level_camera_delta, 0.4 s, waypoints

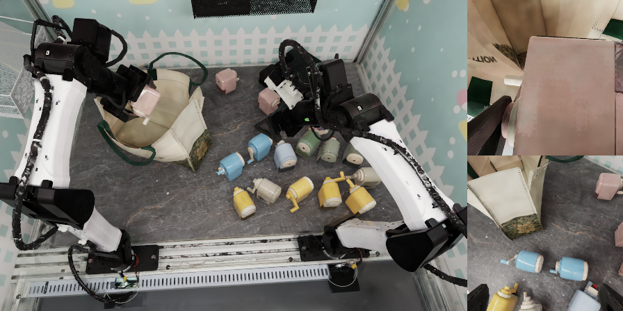R 97 582 438, -62 66 42, 65 13 75, 94. L -225 568 475, 32 87 37, 51 -49 71, 77. Camera 873, 0 87 49, 100 0 0

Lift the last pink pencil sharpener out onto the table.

R500500500500500500501 L521493381481474461459
